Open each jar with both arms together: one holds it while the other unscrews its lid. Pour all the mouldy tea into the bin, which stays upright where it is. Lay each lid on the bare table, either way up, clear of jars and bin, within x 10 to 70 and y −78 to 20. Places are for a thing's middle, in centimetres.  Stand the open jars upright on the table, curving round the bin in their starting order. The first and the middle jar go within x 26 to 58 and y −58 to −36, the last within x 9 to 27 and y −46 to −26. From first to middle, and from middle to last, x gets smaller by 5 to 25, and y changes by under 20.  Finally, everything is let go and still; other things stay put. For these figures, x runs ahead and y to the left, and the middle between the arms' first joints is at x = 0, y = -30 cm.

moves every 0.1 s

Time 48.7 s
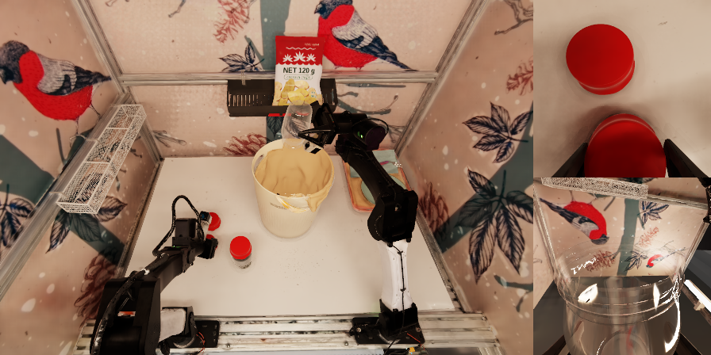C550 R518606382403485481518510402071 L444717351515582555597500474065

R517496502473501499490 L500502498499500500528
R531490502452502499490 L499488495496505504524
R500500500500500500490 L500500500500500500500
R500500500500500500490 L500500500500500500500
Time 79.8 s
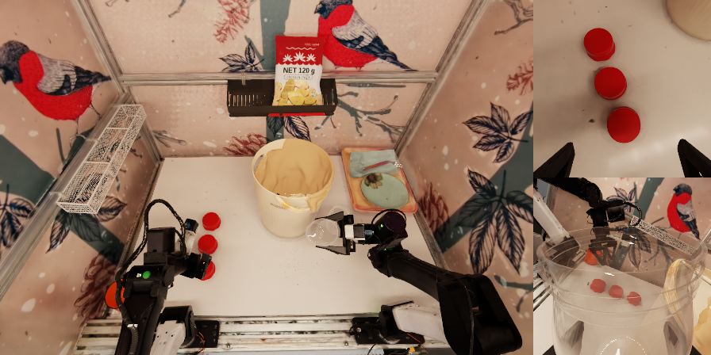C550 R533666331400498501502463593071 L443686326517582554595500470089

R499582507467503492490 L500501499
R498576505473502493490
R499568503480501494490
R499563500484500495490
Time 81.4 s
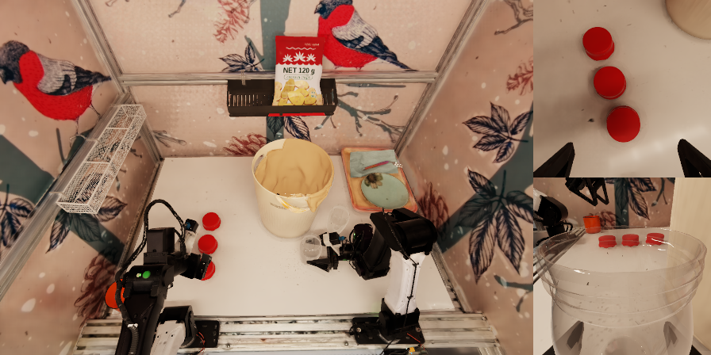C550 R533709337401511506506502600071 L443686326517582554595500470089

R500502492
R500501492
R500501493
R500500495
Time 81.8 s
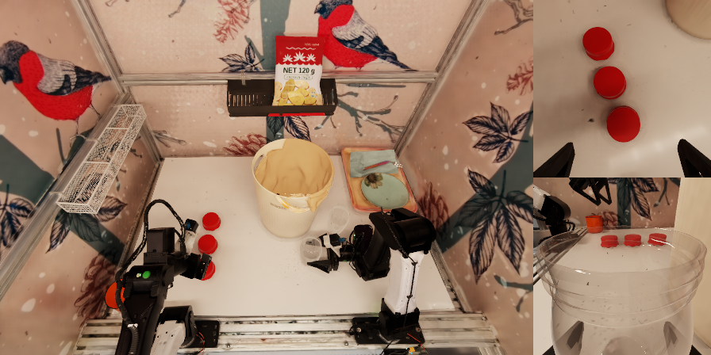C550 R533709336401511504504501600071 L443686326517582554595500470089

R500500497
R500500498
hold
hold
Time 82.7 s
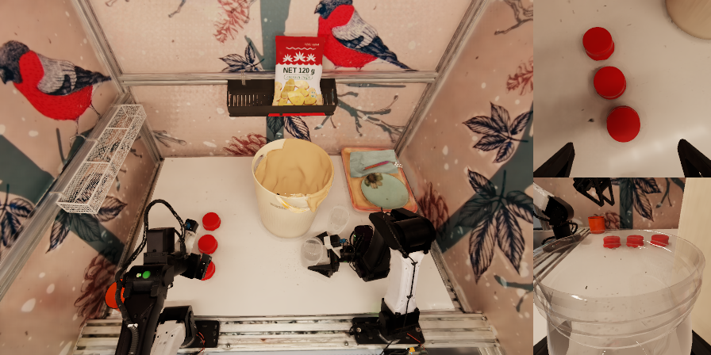C550 R533709335401510503503501600093 L443686326517582554595500470089

hold
hold
hold
hold
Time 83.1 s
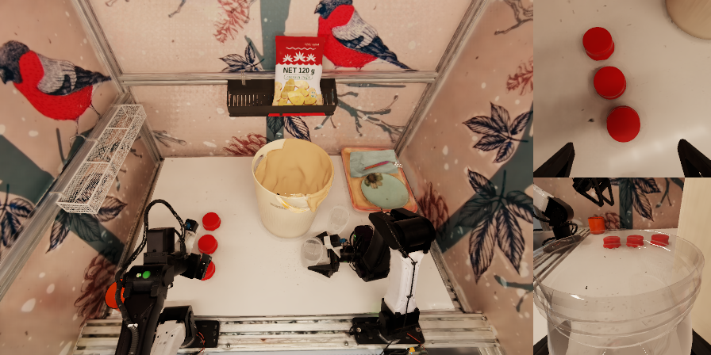C550 R533709335401510503503502600094 L443686326517582554595500470089

R514498498496504498500
R528495495492507497500
R535470494493510496500
R534448495495510495500
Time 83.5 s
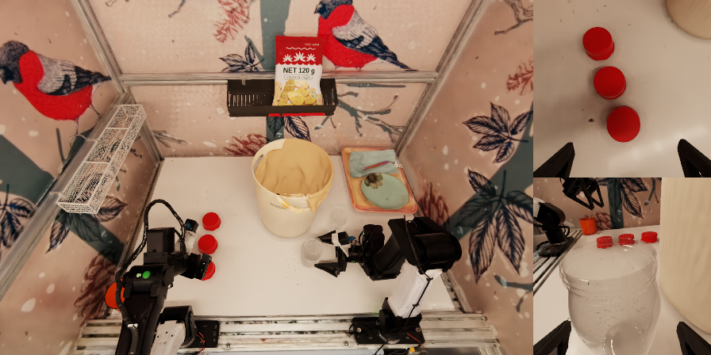C550 R540702336402513513513503599094 L443686326517582554595500470089

R521434493498507496500
R512433492495505496500
R508444494492504497500
R506459496491504497500
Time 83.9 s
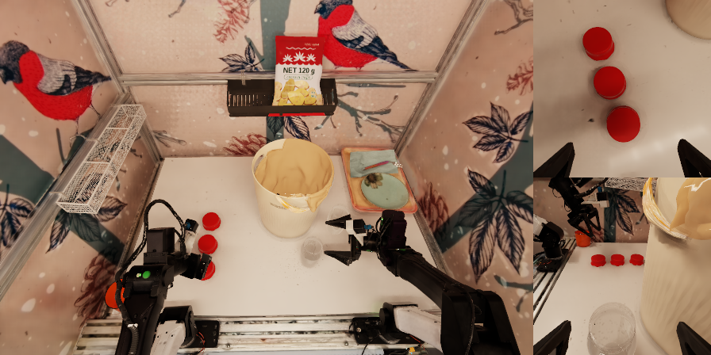C550 R544677336403513518517493598094 L443686326517582554595500470089

R505487497488504497500
R504500497490503498500
R504502498495503498500
R503499500
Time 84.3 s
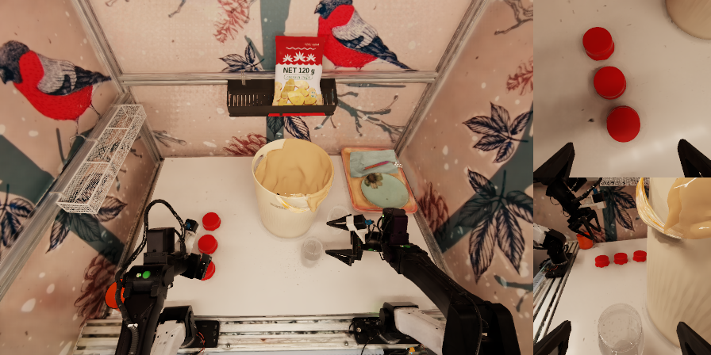C550 R544677334403517518519503598094 L443686326517582554595500470089

R503496502
R503495502
R503495502
R502495502
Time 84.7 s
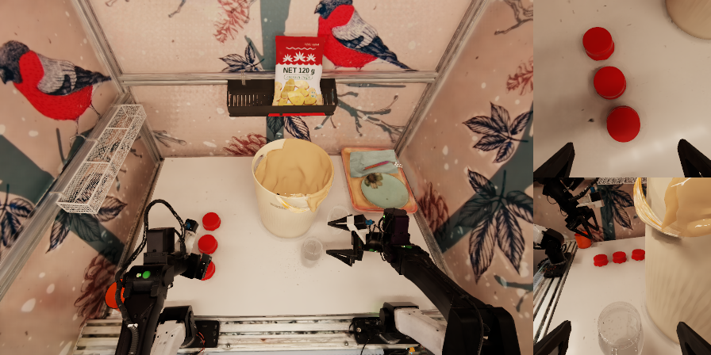C550 R545677335404518520520503598094 L443686326517582554595500470089

R501496502
R500498501
hold
hold
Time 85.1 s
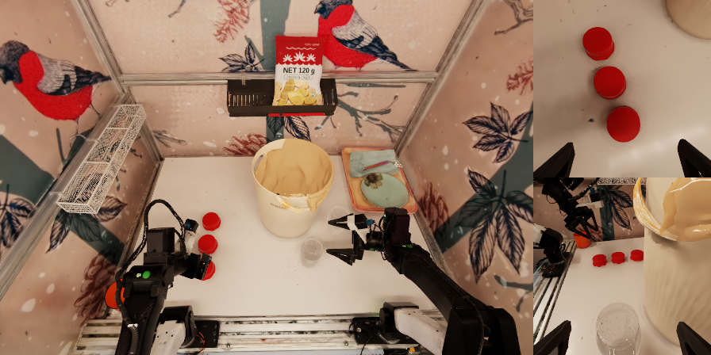C550 R545676335404518520521502598094 L443686326517582554595500470089

hold
hold
hold
hold
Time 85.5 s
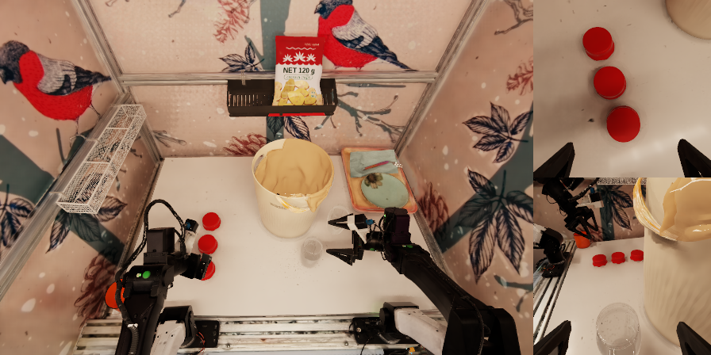C550 R545676335404518520521502598094 L443686326517582554595500470089

hold
hold
hold
hold
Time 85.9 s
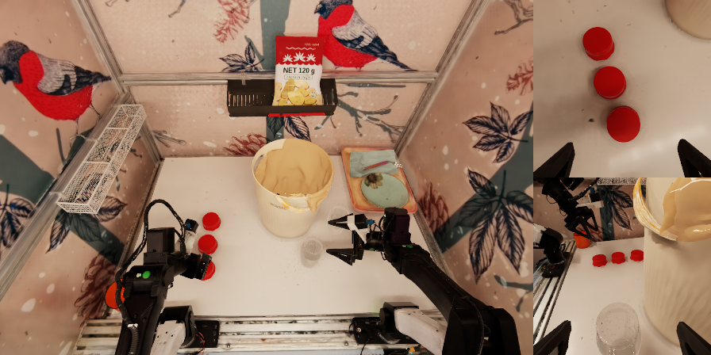C550 R545676335404518520521502598094 L443686326517582554595500470089

hold
hold
hold
hold
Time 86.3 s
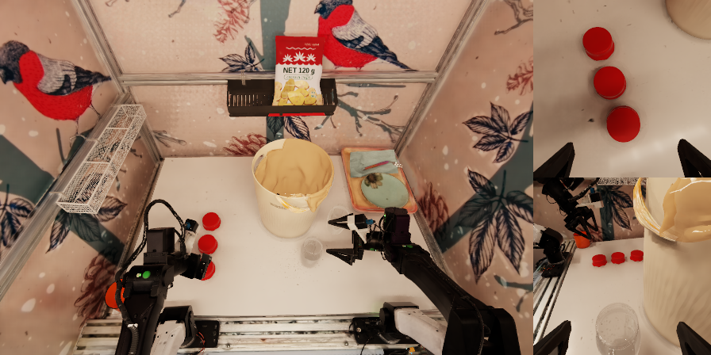C550 R545676335404518520521501598094 L443686326517582554595500470089

done
